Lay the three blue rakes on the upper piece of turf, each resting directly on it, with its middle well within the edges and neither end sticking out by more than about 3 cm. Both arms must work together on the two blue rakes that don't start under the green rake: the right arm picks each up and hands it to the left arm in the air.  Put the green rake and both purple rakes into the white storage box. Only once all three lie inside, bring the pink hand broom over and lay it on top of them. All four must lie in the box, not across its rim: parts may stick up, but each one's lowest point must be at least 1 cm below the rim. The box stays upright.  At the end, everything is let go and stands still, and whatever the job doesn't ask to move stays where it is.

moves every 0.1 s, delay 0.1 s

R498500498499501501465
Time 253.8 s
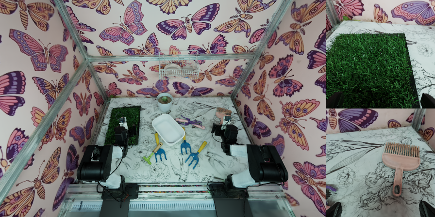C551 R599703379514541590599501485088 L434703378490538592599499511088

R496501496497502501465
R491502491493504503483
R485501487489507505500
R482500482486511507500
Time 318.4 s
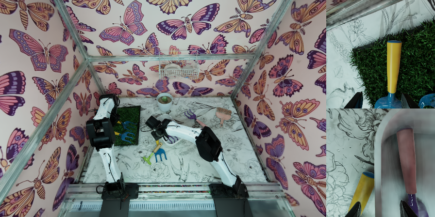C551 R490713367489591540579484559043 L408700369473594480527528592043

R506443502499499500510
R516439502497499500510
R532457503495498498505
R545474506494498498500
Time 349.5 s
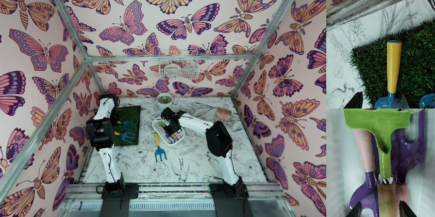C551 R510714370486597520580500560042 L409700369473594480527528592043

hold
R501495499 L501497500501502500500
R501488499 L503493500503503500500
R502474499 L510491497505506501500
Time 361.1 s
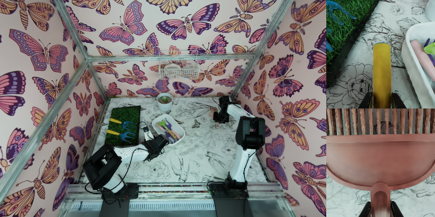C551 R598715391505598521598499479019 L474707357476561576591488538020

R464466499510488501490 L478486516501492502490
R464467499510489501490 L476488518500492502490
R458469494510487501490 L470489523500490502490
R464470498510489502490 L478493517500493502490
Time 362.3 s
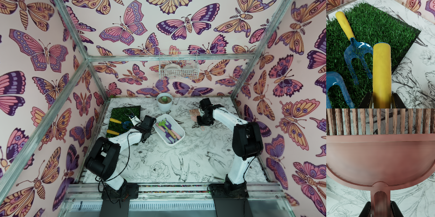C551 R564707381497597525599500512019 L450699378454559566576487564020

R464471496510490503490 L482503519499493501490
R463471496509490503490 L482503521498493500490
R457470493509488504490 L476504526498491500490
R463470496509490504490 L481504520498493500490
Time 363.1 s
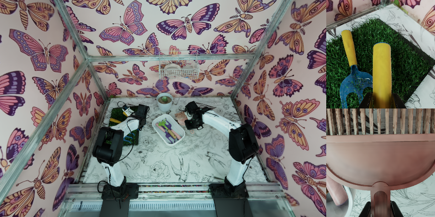C551 R542704374490596526594501534019 L437698393443559557563487576020

R462468498509491505490 L479506517498491500490
R462471497509491504490 L479507518498491500490
R455472495509489504490 L475508523498489501490
R462476497508491504490 L479508516498491501490
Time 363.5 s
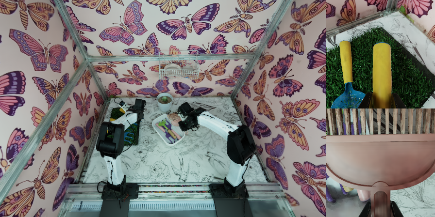C551 R531700370485595527590501544019 L430697401439560552556487582020

R464482498507492503490 L478510517498490501490
R465486498506492503490 L475511519498488501490
R462486497506491503490 L472511524498487501490
R466492498506491504490 L468516522497486502490
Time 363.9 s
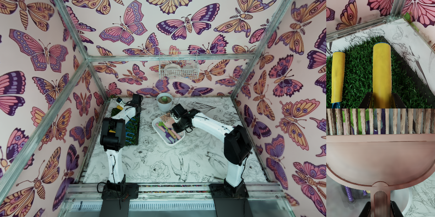C551 R520700367482595527585501552019 L423698410435560546548485586020

R476499501507493504490 L468520520496485502490
R485499506507495504490 L476520514496488503490
R488503507507495504490 L482526506496489503490
R489504506506496504490 L487530499496490503490
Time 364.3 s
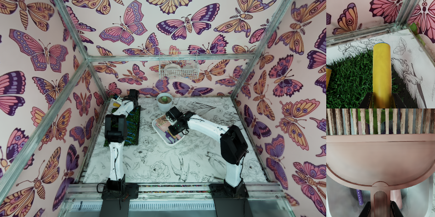C551 R515703365481594527583501556019 L414702419431561539538485591020

R489501506506496504490 L491524498497492502490
R489501506506497504490 L493524497498493502490
R489500507506497504490 L494522495498494503490
R489498506506497504490 L495517496499495503490
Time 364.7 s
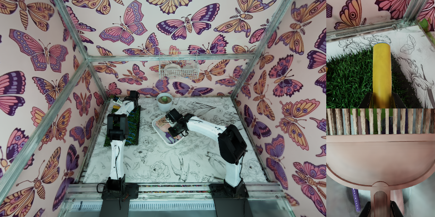C551 R515707365481594527582500557019 L412708420429562533533487594020

R489499506506497504490 L496518496499495503490
R490499506505497504490 L496516497499496503490
R491500505505497504490 L496516497499496503490
R491497505505497503490 L497513498499497503490
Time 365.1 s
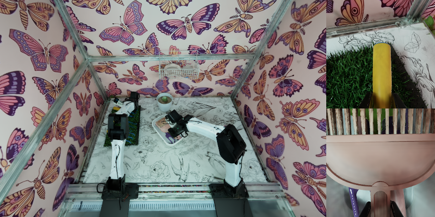C551 R515710366480594528582500558019 L412712419428562532531488594020

R491497504505498504490 L496513498500497503490
R491498504504498503490 L497512499500497503490
R492500504504498503490 L496514498500497503490
R493501503503498502490 L496516497499497504490
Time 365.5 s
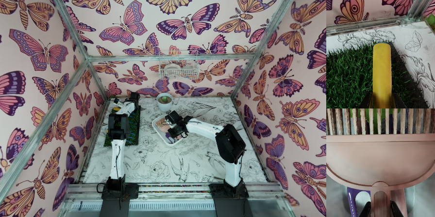C551 R514711366479593529581500558019 L412713419428562531530487594020

R494500501503498502490 L497515497499498504490
R495500500502498501490 L496514496499498503490
R496499499502498501490 L497513496498498503490
R496498499 L497513494498498503490
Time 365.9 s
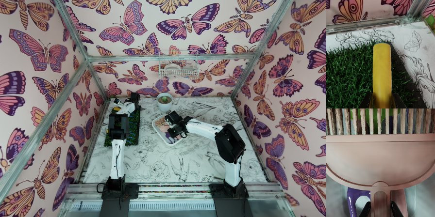C551 R514712367478593530581501558019 L412714420428562532530486594020

R496498499 L497513494498498503490
R497498499 L497513494498498503490
R497498499 L497511495497498503490
R497498499 L498508496498498502490
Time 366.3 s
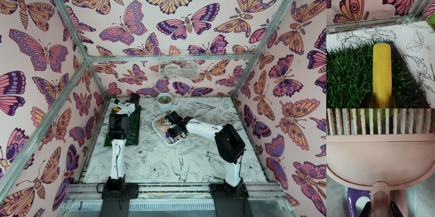C551 R513712367477592531581501558019 L412715420427561531530487595020

R498498498 L499504498
R499497499
R500497500
R500497500
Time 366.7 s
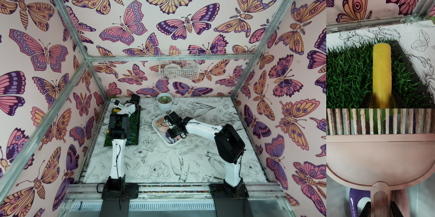C551 R513712367477592531580500559019 L411717419426560530528488595020

R500497500
R501497500
R500497500
R500498500
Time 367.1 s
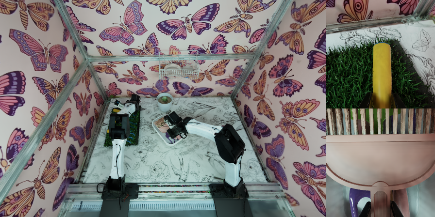C551 R513712367477592531580500560019 L411717419426560529528489595020

R500497500
R500498500
R500498500
R500498500
R500498500
R500498500
R500498500
R500498500
R500498500
R500498500500500501521 L500500500500501500522
R500498500500500500521 L500499500500500500522
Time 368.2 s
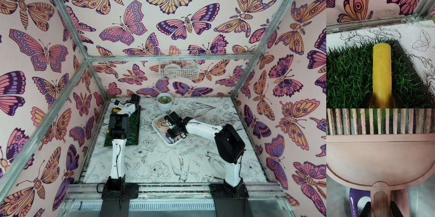C551 R513712367477592531580500560020 L411717419426560529528489595021

R500498501500500501518 L501499500500500500519
R498497502 L501500500
R497497503
R498497503
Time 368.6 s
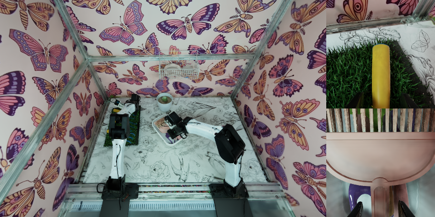C551 R513713366478593530580500560039 L411717419426560529528489595041

R498492503 L500496499
R498488503 L500491499
R498474503 L500477499
R499462503 L500464499
R499448503 L500449499
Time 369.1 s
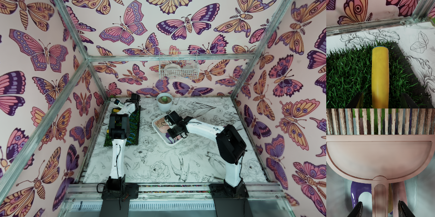C551 R513709366477593530580500560039 L411715419426560529528489595041

R501442501 L500438498
R503454498499500499520 L499442496501500500519
R505469495498500497520 L499449493500500500519
R507489493496500496510 L500466491499500500509
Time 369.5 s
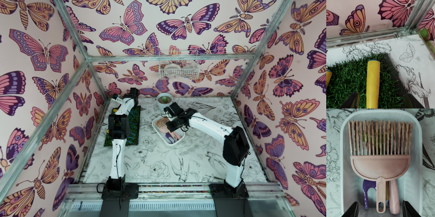C551 R511691369474590534580501560054 L411702421426560529528488595055

R506500494496500496500 L500476492
R503502496497500498500 L500482493
L500482495
L500481497
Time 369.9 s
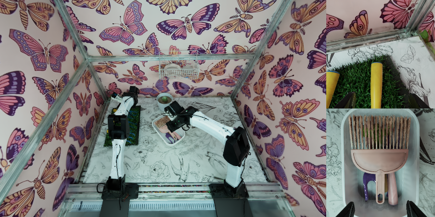C551 R513689367476592531580500560058 L411699419425561527528491596060

L500481498503500500500
L500482499503500500500
R499500502 L500485499503500500500
R499502501 L500492499
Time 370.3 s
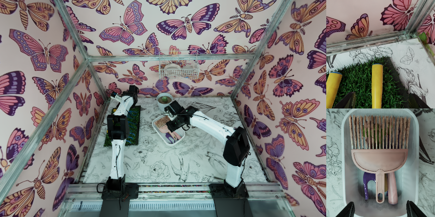C551 R513689367476592532580500560058 L411696419426560528528490595060

R500503500
R500504500 L500505500
R500504500 L500506500
R500504500 L500506500
R500503500 L499506500
R500503500 L499506500
R500503500 L500506500
R500503500 L500506500
R500503500 L500506500
R500503500 L500506500
R500502500 L500505500
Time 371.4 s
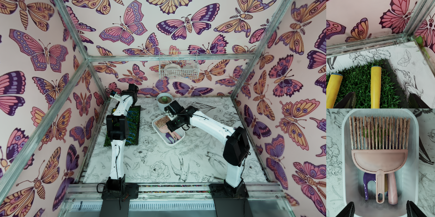C551 R513689367476592531580500560058 L411693419426560529528488595060

L500505500
L500505500
L500505500
L500505500
L500504500
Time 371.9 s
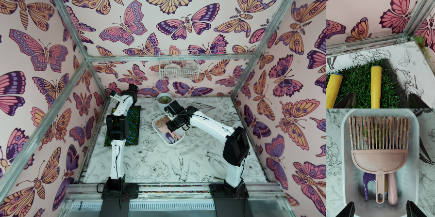C551 R513689367477592531580500560058 L411694419426560529528488595060

L500502500
hold
hold
hold
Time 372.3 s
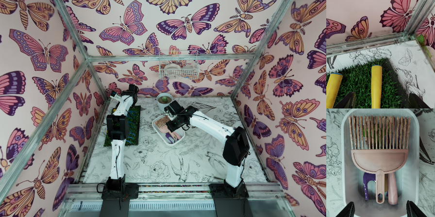C551 R513689367477592531580500560058 L411695419426560529528489595060

hold
hold
hold
hold
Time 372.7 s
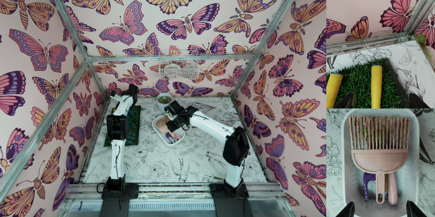C551 R513689367477592531580500560058 L411695419426560529528489595060

hold
hold
hold
hold
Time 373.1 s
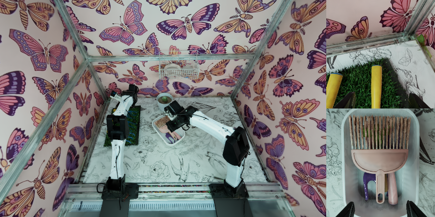C551 R513689367477592531580500560058 L411695419426560529528489595060

hold
hold
